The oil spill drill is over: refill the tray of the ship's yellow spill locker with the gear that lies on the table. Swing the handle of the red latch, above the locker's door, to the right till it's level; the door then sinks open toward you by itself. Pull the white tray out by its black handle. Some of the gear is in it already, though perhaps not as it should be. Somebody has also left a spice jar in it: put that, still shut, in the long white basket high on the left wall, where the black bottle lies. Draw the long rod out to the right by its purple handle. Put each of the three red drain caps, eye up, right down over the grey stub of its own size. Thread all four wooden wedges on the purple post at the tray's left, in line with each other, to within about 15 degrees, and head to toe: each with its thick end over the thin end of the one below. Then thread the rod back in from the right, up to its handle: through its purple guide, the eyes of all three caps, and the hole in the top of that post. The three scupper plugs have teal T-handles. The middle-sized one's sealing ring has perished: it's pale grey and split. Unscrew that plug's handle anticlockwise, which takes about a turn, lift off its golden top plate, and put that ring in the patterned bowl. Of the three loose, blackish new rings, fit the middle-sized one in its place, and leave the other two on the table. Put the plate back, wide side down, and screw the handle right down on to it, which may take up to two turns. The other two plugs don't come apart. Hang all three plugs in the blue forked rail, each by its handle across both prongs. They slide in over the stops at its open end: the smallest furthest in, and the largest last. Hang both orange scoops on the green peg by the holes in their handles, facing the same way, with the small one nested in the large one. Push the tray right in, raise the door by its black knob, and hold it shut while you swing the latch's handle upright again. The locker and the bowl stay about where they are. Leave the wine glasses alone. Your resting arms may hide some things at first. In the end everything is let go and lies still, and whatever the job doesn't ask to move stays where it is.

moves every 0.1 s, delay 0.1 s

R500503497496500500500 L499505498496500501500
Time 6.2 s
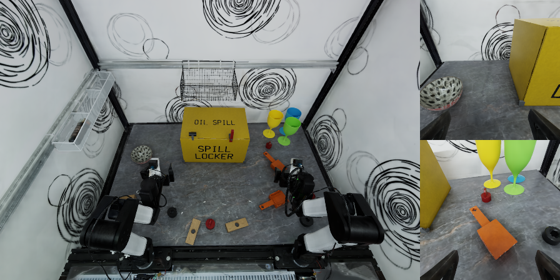C551 R595705371502538592600506496091 L444691367498515599600501502091

R499507493492500500500 L499509496492500501500
R498508486485499500500 L497514491486500502500
R497506482481499500500 L495516487481500503500
R496501481479499500500 L494513486478499504500
R496501478476498500500 L494512486477499504500
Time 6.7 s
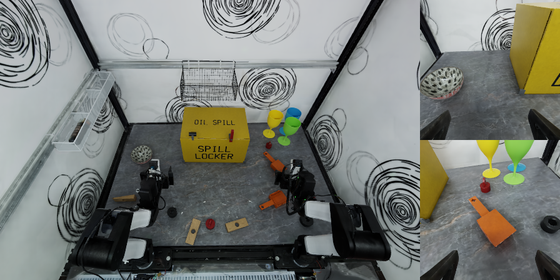C551 R595705367502549587600506495091 L444693364498526596600503502091

R495501475474498500500 L493509485476499504500
R494499473473497500500 L492509482475499504500
R494495470473497499500 L491507479474500504500
R493492468472496499500 L491504477473500503500
R493488466471496499500 L491501474472500502500
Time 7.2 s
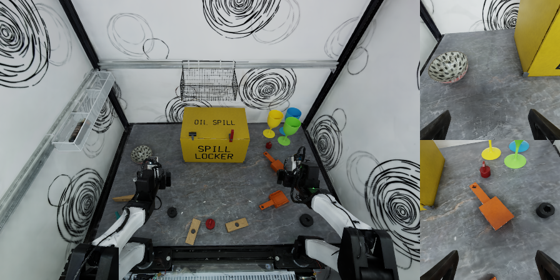C551 R594700362500569573600505495091 L441692360495549587600507502091

R493484464470496499500 L492498473471500502500
R493482463469496498500 L492496471471500501500
R493483462468496498500 L492494470471500500500
R494485460466496498500 L491495470470500499500
R495484459466496498500 L492497469469500498500
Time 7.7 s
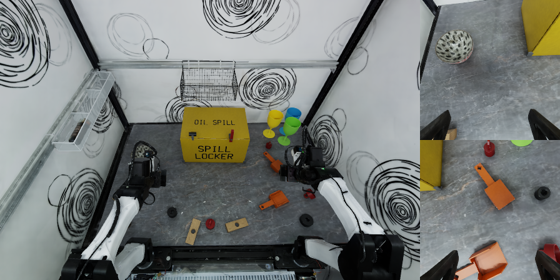C551 R592689356499587550600503497091 L438687354493572569600508501091

R496482461468495497500 L492496469470500497500
R496480464470495497500 L493494469472501497500
R497488469477496498500 L496496475479501498500
R498490480485497498500 L497494478481501497500
R498491491491497499500 L497493480482500497500
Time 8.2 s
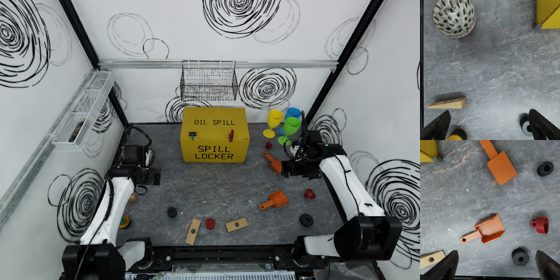C551 R590681349499597523600501500091 L434684347494590544600506500091

R498491497495497499500 L495489484483500496500
R498494498497498499500 L495489485484500497500
R498498493497498499500 L498493485488500497500
R499499493497498499500 L499494486489500497500
R499499494497498499500 L498494486489500497500
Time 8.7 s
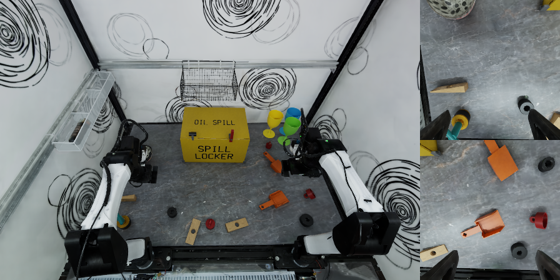C551 R590679349499598519600501501091 L432682344497596527600503501091

R499499494497498499500 L497491490490500497500
R499498496 L497491491491500497500
R500498498 L498493493493500498500
L499494496495500498500
L500495496497500499500
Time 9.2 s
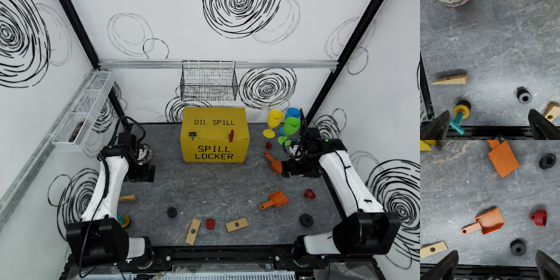C551 R590679348499599517600500503091 L431680343499598518600501502091

L500495497
L500495496
L500495497
L500495497
L500495497
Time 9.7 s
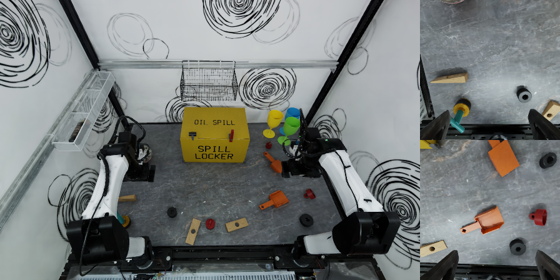C551 R590679347500599516600500503091 L431680342499599517600501502091

L500496498
L500498498
hold
hold
hold
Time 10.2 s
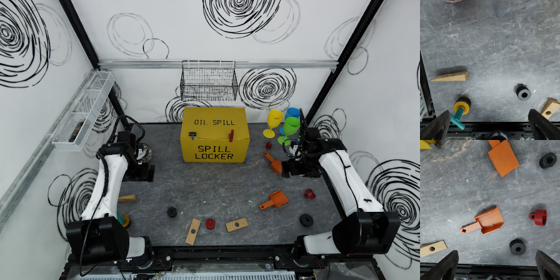C551 R590679347500599516600500503091 L431679342500599516600500502091

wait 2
R492496505504501500492
R484493509507501501492
R473487515512502501477
R468482519516503502481
R465477522519505502490
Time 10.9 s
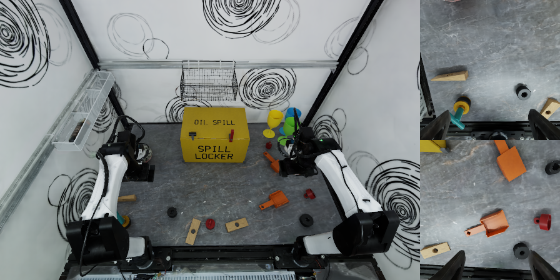C551 R585678349499598519600500506075 L431679342500599516600500502091

R476479518516506502500
R476477518516506503481
R474477518517505503481
R466474519518503503490
R474477517516503503500
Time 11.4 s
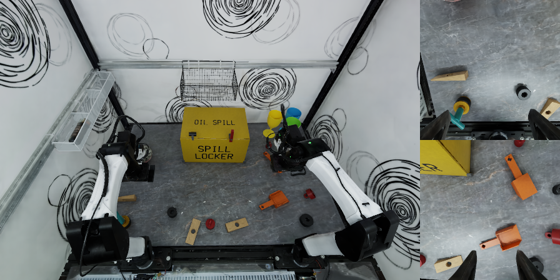C551 R571673355498594535600500507047 L431679342500599516600500502091

R475475518516504503480
R473476519517504503480
R465474520518502503490
R473480518515503503500
R474481520515504503482
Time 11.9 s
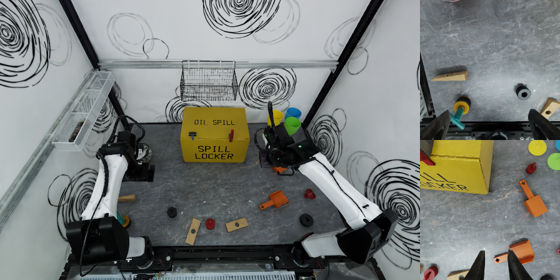C551 R557665359494586550599500511028 L431679342500599516600500502091

R472481520515504503482
R463477521517502503491
R472480519514502504500
R473479519514503504495
R471479519515503504495
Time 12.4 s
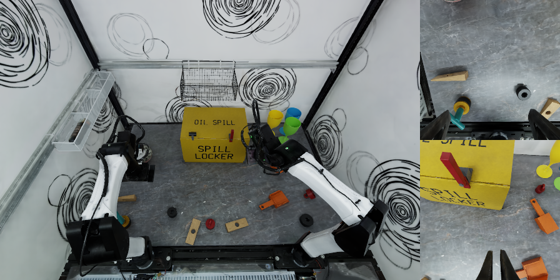C551 R545661363491578562599500514008 L431679342500599516600500502091

R469479517515502504500
R466479517515501504496
R470479518515502504500
R476480516513502504500
R479482515512502504500
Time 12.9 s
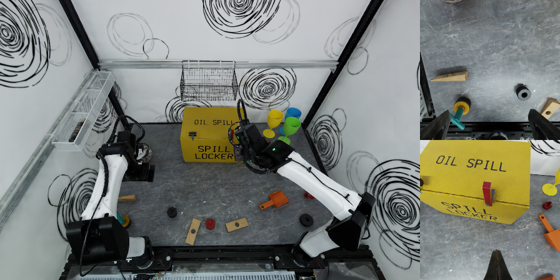C551 R532656367488570571598498518000 L431679342500599516600500502091

R482482513511503504500
R482483513510502504500
R486486510508502504500
R489488509507502504500
R490488508507502503500
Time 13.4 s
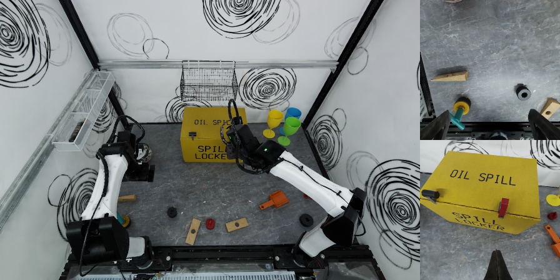C551 R525653370487564576598498518000 L431679342500599516600500502091

R489488508507502503500
R489489508507502503500
R491490508506502503500
R491491507505501503500
R491491506505501503500
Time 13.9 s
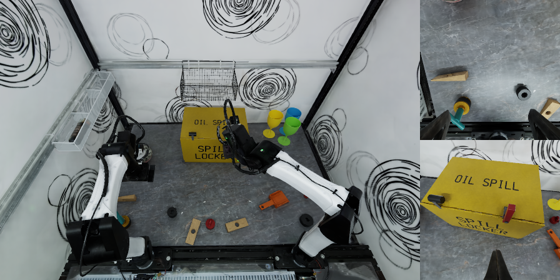C551 R522652371487561578598498518000 L431679342500599516600500502091

R493492505505501503500
R495493504504501503500
R497493505504501502500
R497493505504501502500
R497493505504501502500
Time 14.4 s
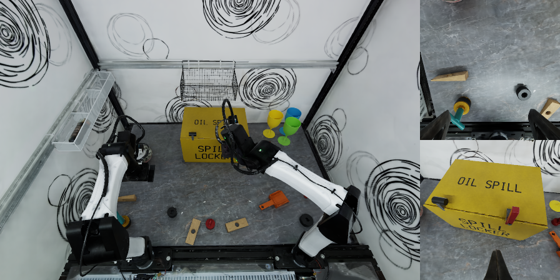C551 R521651371486560579598498519000 L431679342500599516600500502091

R498494505503502502500
R498495504503501502500
R498497502
R499498501
hold
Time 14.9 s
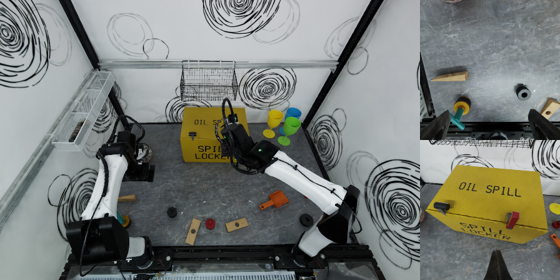C551 R520650372485557581598500518000 L431679342500599516600500502091

hold
R501502499
R501502499
R501502499
R501502499
R501502499
R501502499
R501502499
R501502499
R501502499
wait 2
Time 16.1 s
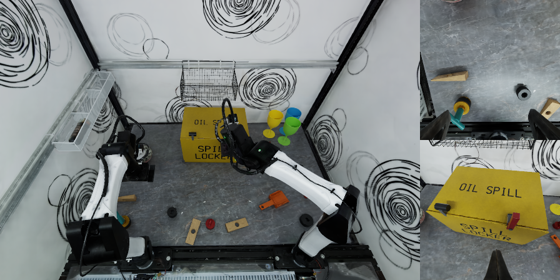C551 R520650372485557581598500518000 L431679342500599516600500502091

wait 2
R500501504
R499503509
R499508521
R496513531500499501500
R496517540
R495515542501499502500
R495510536502499503500
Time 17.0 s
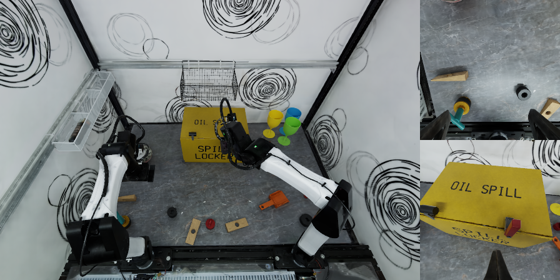C551 R521656380488559580599498517000 L431679342500599516600500502091

R495505532503498503500
R503497522504498503500
R511493515503498503500
R517492510503498503500
R521494505503498503500
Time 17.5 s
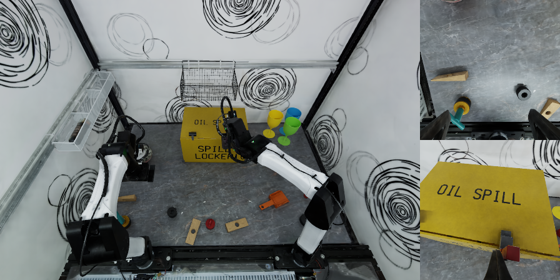C551 R523661388488559580599498516000 L431679342500599516600500502091

R523492504504498503500
R526493505505499503500
R527499506504501502500
R527504507504502501500
R523506507503502500500
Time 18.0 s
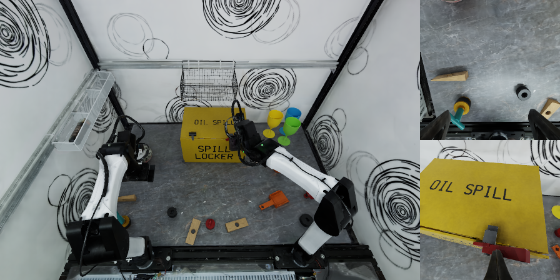C551 R530664388484559579598501520000 L431679342500599516600500502091

R519506506502502499500
R513500506
R509496506502502500500
R508496506
R508496506
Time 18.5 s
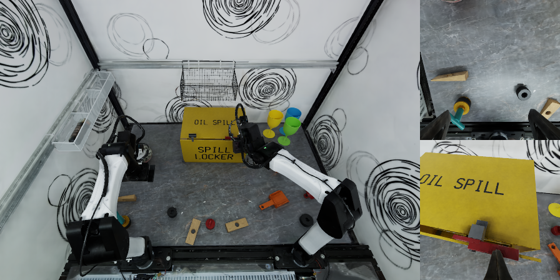C551 R534667388485559579598500519000 L431679342500599516600500502091

R509493503
R510491500
R510482492501500500514
R509474483500498499506
R509478469501491500511
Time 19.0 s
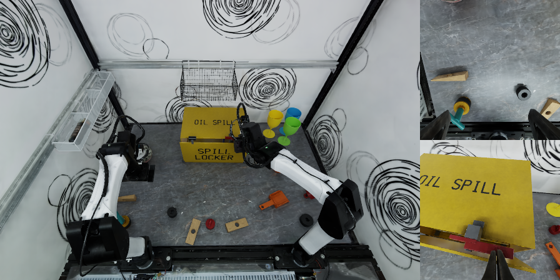C551 R536666387486559579598499518006 L431679342500599516600500502091

R509485460501486501506
R508495457501483501506
R507503460500483501513
R506507463500483500513
R507509462500484500507
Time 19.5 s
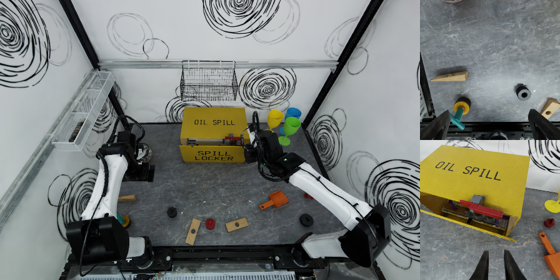C551 R542663372476560577595499531022 L431679342500599516600500502091

R502503473501487501500
R503504474501488502508
R504509472500488502508
R505513473499489501500
R505512472500488501505
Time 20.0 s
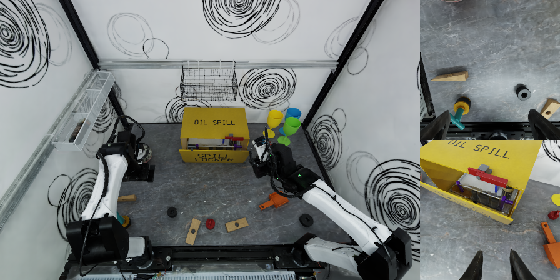C551 R548669359467561572591498542033 L431679342500599516600500502091

R504512474500489501505
R502512479499491501500
R500509482499491501505
R499509484499492501500
R501511483499492501500
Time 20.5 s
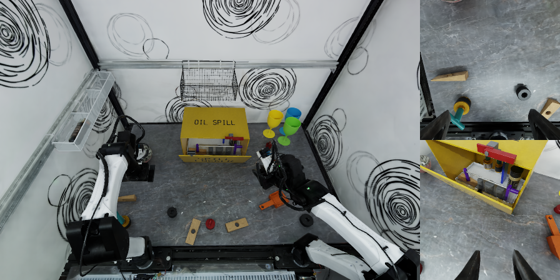C551 R551674351461561569587498550040 L431679342500599516600500502091

R499507487499493501500
R499505489499494501500
R498504490499495501500
R499506489499495501500
R499505490499495501500
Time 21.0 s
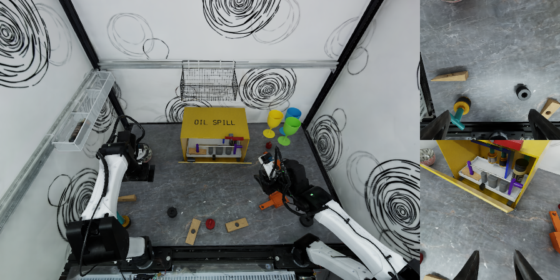C551 R553677347459562567584498554041 L431679342500599516600500502091

R499505491499495501500
R499505492499496501500
R500505492499497501500
R499503494499497501500
R498501495499497501500
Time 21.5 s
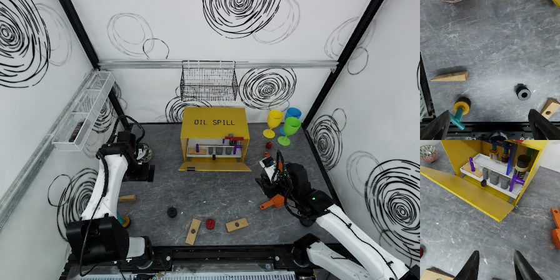C551 R554678345458562566583498555041 L431679342500599516600500502091

R497500497499497501500
R496500497499497501500
R496500497499497501500
R496500497499497501500
R497500497
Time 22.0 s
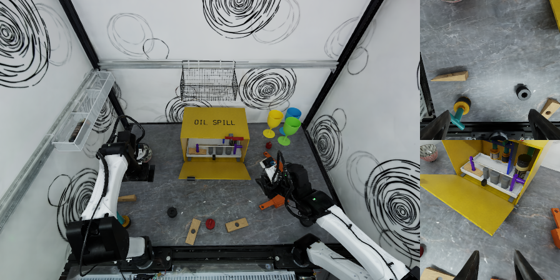C551 R554679344457562566583498556041 L431679342500599516600500502091

R498500498
hold
hold
hold
hold
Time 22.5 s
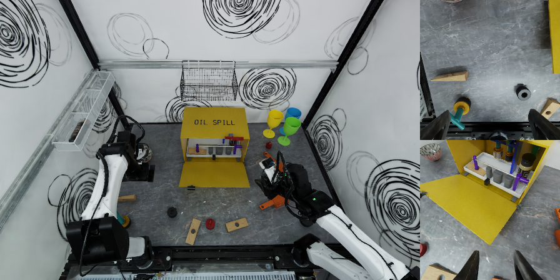C551 R553679344455562564582499558041 L431679342500599516600500502091

hold
hold
hold
hold
hold
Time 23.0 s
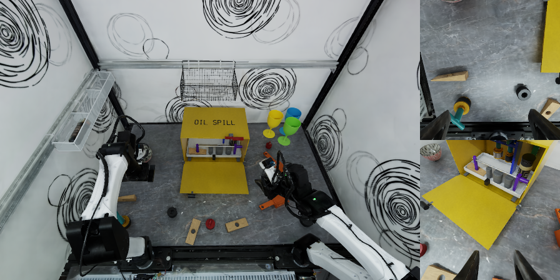C551 R553679343455562564582499558041 L431679342500599516600500502091

hold
hold
hold
hold
hold
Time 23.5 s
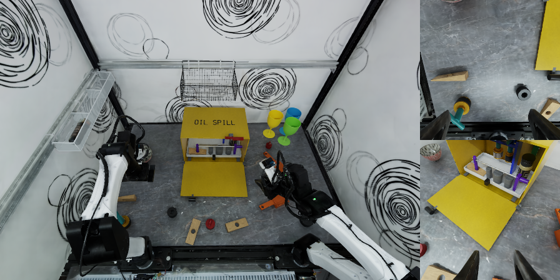C551 R553679343455562564582499557041 L431679342500599516600500502091

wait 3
L506502507503499500500
L513504514506498500500
L522508522511497500495
L530511527514496499495
L532510532517495499500
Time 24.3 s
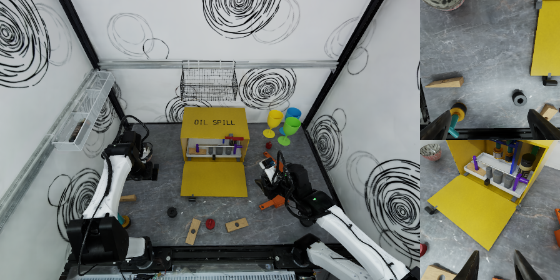C551 R553679343455562565582499557041 L436681345501598521600499501088

L521503527515494500500
L522502528515494500495
L526504527515495500495
L533509527516496500500
L524506521513496500500
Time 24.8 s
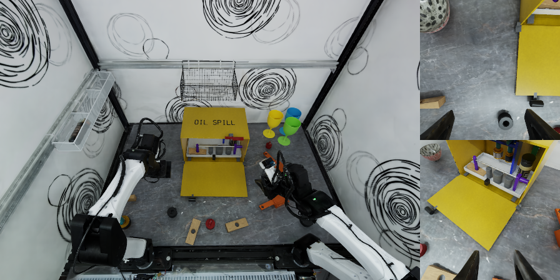C551 R553679343455562565582499557041 L448686353501594534600498502082

L522505523513495500493
L525506526514495500493
L533511527514497500500
L525511521510497500500
L523510522511496500493
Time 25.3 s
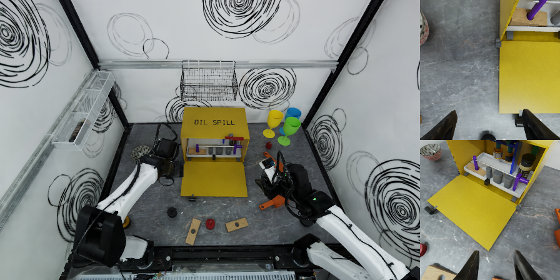C551 R553679343455562565582499557041 L460690359502589546600497501076

L526509523513496500493
L533513525514497500500
L538515526514498500492
L536513528515497499492
L535511528515496499500
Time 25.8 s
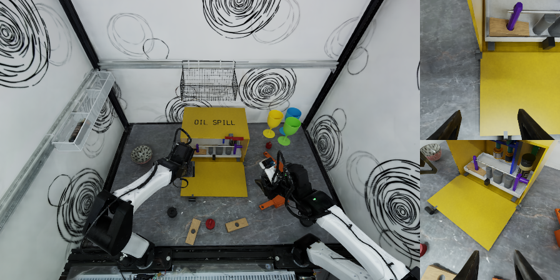C551 R553679343455562565582499557041 L473696365502584555600497500064

L536511528515496499491
L536512528515496499491
L535510527514497499500
L535507529514497499491
L537504531515497499492
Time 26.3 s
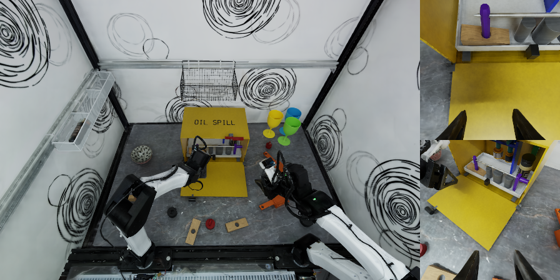C551 R553679343455562565582499557041 L487705372502578563600499498051

L530498528514497498500
L528499527513497498500
L525498526512497499500
L522497523510497499500
L521498520509498499495
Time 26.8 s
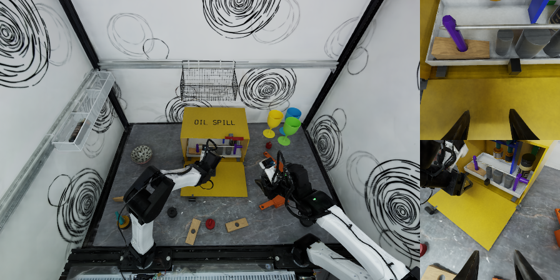C551 R553679343455562565582499557041 L498710380501571570600500498045

L517498518508498499495
L517498518508498499500
L513498514506498499500
L512498512506499500500
L511497512506498500500
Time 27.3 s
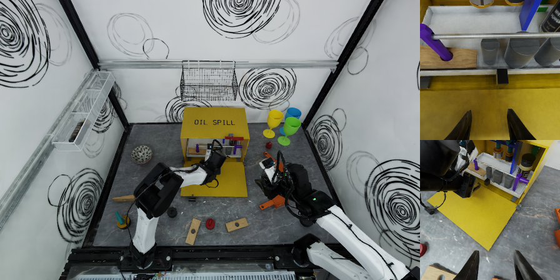C551 R553679343455562565582499557041 L503712384502568573600500498041

L511498512506499500500
L511499511505499500500
L509498510505499500500
L509498510504499500500
L509498510504499500500
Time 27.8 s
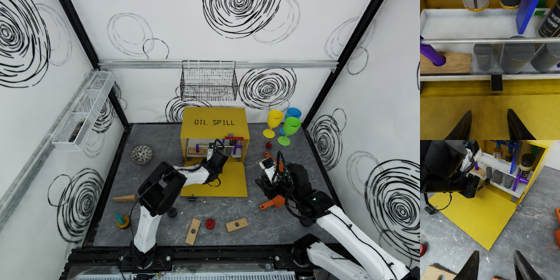C551 R553679343455562565582499557041 L505713386502567574600499498041

L508498508504499500500
L506498506504499500500
L505498504504499501500
L505498505504499500500
L505498504503499500500
L504499505503499500500
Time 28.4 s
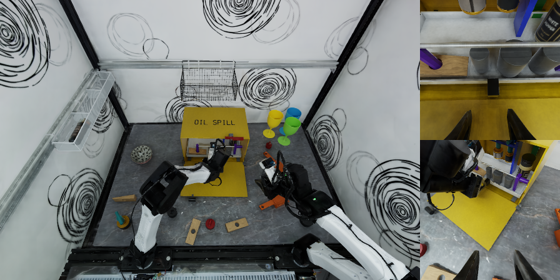C551 R553679343455562565582499557041 L506712387502566575600499498041

L504498504
L503498503
L501497502
L500498501
hold
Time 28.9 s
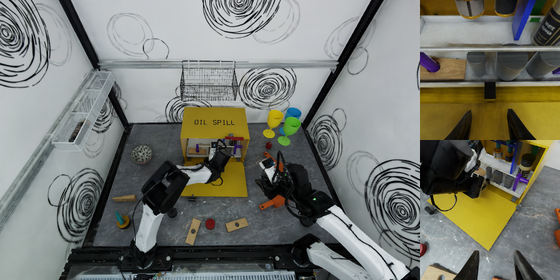C551 R553679343455562565582499557041 L508712389501564576600499499041

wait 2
L500502503
L501504506
L501508511
L501511513500500501500
L500512513
L498510512
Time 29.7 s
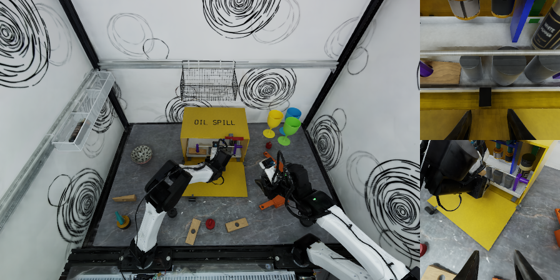C551 R553679343455562565582499557041 L509714391501564577600499499041

L497508510
L498506510
L498506509
L499506507
L498506505
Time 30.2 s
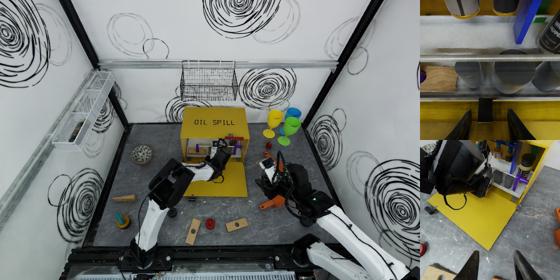C551 R553679343455562565582499557041 L509717395500564577600500500041

L498506505
L499505504
L499504504
L499503502
L499503502
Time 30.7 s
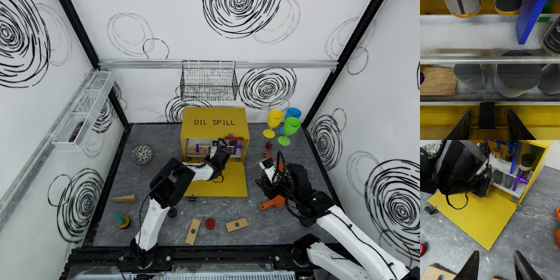C551 R553679343455562565582499557041 L508718396500563577600500500041

L499503501
L499503501
L499503501
L500503500
L501502499
L501501499
hold
